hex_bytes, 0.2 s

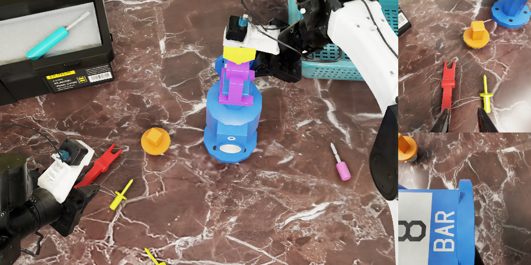R 89 760 461, -56 83 3, 9 2 100, 9. L -202 781 253, 45 68 57, 79 0 -62, 33. Camera 857, -1 91 41, 100 1 0

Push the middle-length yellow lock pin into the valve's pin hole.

800800800800800800FFF77687F7F1805807800A1E
